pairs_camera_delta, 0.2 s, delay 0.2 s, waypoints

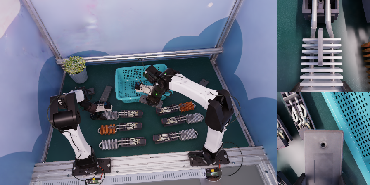R 70 44 913, -22 46 86, 40 -76 51, 45. L -204 138 1025, 62 45 64, -2 83 -56, 52. Camera 936, -3 -57 -82

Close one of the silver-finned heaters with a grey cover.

R: position x=-48 y=+11 z=-7 rotation rx=+0.2 ry=-5.0 rz=-4.5 grip=-15 | L: position x=-1 y=+0 z=+1 rotation rx=+0.9 ry=-0.2 rz=+0.1 grip=-16
